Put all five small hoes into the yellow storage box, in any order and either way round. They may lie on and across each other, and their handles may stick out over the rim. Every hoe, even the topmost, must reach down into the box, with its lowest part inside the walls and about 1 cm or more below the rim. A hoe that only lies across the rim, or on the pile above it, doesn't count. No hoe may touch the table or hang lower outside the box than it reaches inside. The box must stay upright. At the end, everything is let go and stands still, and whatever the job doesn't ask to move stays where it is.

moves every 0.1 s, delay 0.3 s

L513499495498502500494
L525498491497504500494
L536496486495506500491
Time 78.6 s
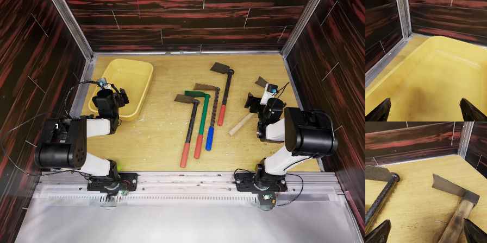C561 R587685387511528595599509486089 L414681392472535589595499530090

L536494483495504500494
L534498481493503500492
L532501481492502500495
L531500482493502500492
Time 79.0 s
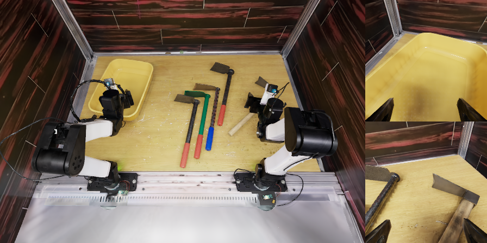C561 R587685387511528595599509486089 L424680390480538590598500522081

L531496484494501500495
L532493486495501500493
L532492487496501500495
L531493486496501500493
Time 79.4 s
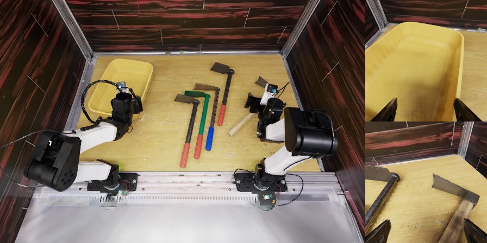C561 R587685387511528595599509486089 L436681384487545589599501514073

L531494486496501500500
L532494487496501500495
L532495487495500500500
L532498487495500501495
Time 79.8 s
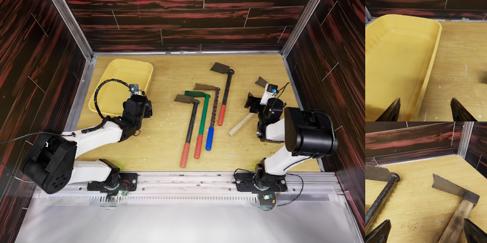C561 R587685387511528595599509486089 L449682378494550586600503505065

L531501487494500501500
L531502487495501501495
L531501487495501501500
L533501487495501501500
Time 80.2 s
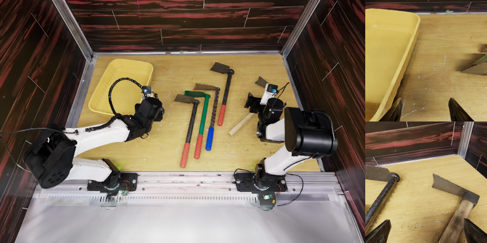C561 R587685387511528595599509486089 L464681372502556583600502497059

L533501488495501501500
L533502488496502501500
L532503488496502501500
L533504487496502501500
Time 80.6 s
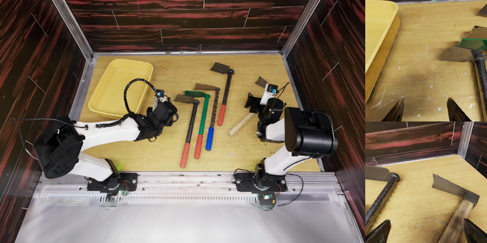C561 R587685387511528595599509486089 L477683367507562578599502490055

L534503489496502500500
L523501493
L519501494497500500495
L517501494497500500495
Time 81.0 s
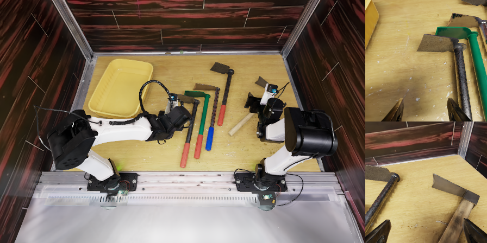C561 R587685387511528595599509486089 L490686362511566574599502483055

L520502494497501500500
L518502494497502500500
L514502495
L512501496498501501500
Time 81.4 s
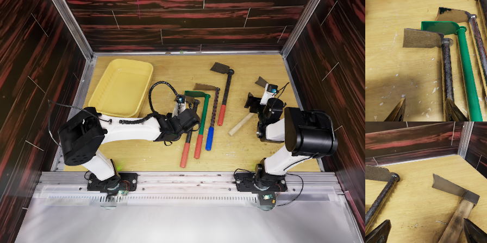C561 R587685387511528595599509486089 L497687359513568572598501481051

L511501496
L511501497498501500500
L510501497
L510500498
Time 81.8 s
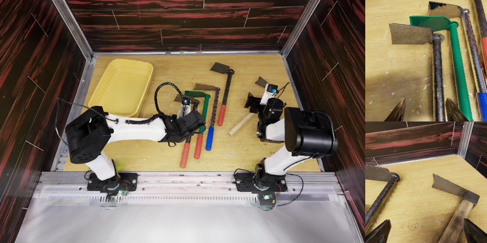C561 R587685387511528595599509486089 L501688357515570570598501478051

L508499498499501500500
L506499499
L503498500
L503498501
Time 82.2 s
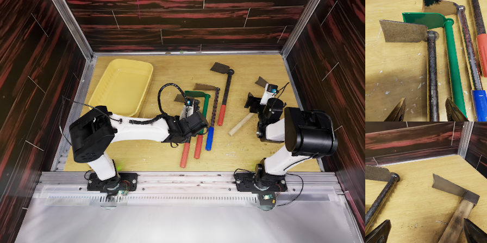C561 R587685387511528595599509486089 L504689356516571569597500477051

L503498501
L502498501
L502498501
hold
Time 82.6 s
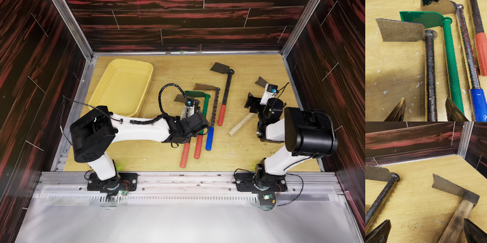C561 R587685387511528595599509486089 L504689356516571568597500477051

hold
hold
hold
hold
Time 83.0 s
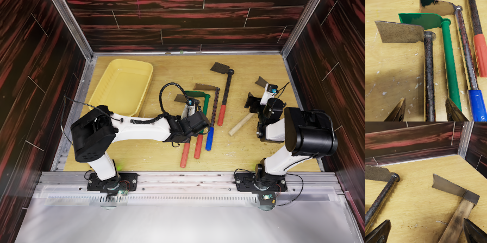C561 R587685387511528595599509486089 L505689356516571568597500477051

hold
L502509504
L504519508500499500500
L506527510
L506527510
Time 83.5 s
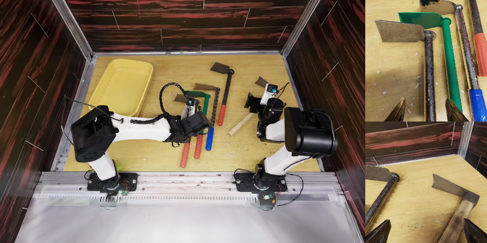C561 R587685387511528595599509486089 L505689356516572568597501476051

L504520510
L501517508
L498516505
L497517502
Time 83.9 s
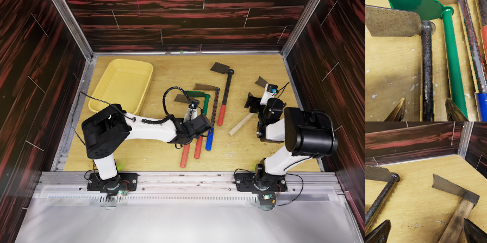C561 R587685387511528595599509486089 L507697357514572567597502477051

L496516502
L496515502
L495515502
L495515502
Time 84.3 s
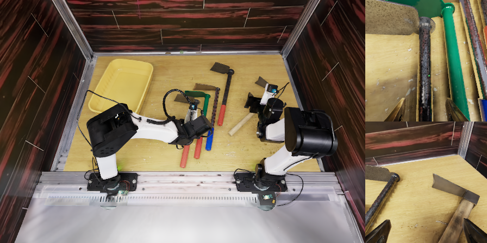C561 R587685387511528595599509486089 L508700358516572568597500477051

L494514502
L494511502
L494508501
L494507501
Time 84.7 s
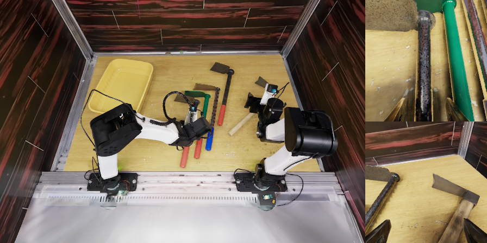C561 R587685387511528595599509486089 L508703358516571568597500477051

L494507501
L494507501
L493507501
L494506501
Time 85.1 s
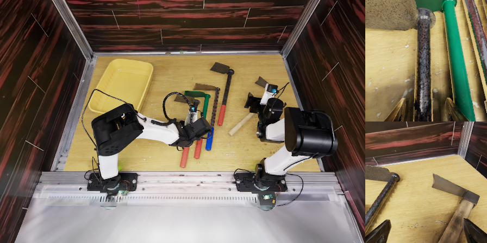C561 R587685387511528595599509486089 L508704358516571568597499477051

L497503501
hold
hold
hold
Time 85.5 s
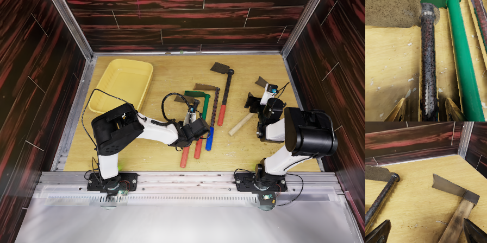C561 R587685387511528595599509486089 L507706359515572568597501477051

hold
hold
L499500500500499501460
L499500500500499500460
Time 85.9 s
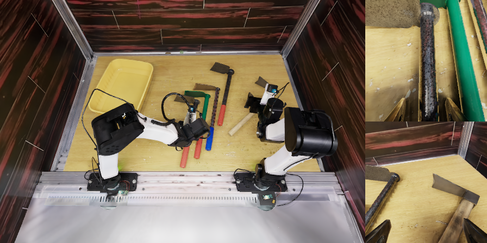C561 R587685387511528595599509486089 L507706359516571568597500477051

L499500499500499501467
L499500500500499501479
L499500500500499501479
L499500500500499501479
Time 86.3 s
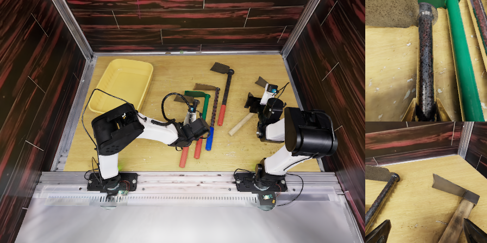C561 R587685387511528595599509486089 L507706359516572568597500477022

L499484500
L499468500
L499445500
L500424500
L504429503504499495490
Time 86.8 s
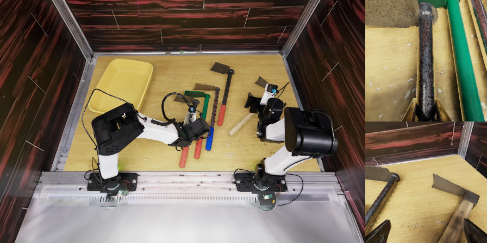C561 R587685387511528595599509486089 L507705359515572567597501477022

L504420509506498492490
L499419511505496493490
L488423518503493494490
L481423526504489491490
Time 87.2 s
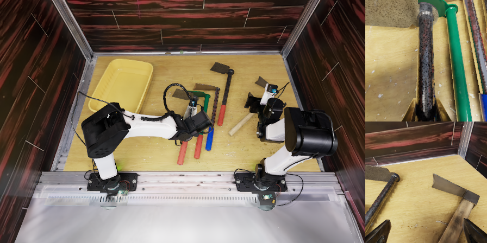C561 R587685387511528595599509486089 L505693358511575565597505477022

L471437531504486490490
L467451531503484491490
L468464530503485491490
L471469531503485490490
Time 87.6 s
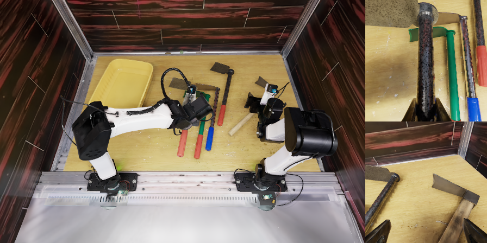C561 R587685387511528595599509486089 L504679361510576564598504481022

L472470533505485489490
L474469535506484489490
L475469536507484488490
L476470537507484489490
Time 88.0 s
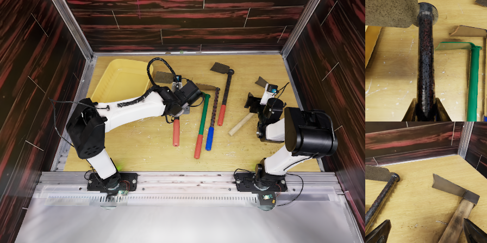C561 R587685387511528595599509486089 L490675371498579562600503499022

L475474538506484490490
L475478538506484491490
L475481537505485491490
L474482536505485492490
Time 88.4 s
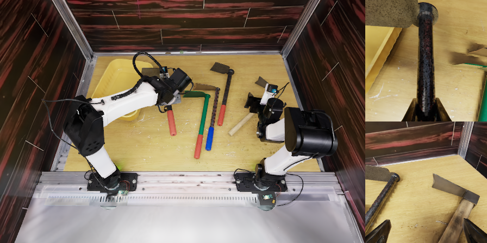C561 R587685387511528595599509486089 L480674381491580560599498517022

L474480537505485492490
L474479538506484492490
L474479538506484492490
L473480537506484493490
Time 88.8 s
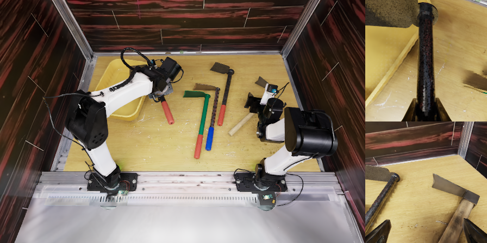C561 R587685387511528595599509486089 L469674390484582555594496533022

L472481537505485494490
L471481537505485494490
L470482536505485494490
L470483535505485494490
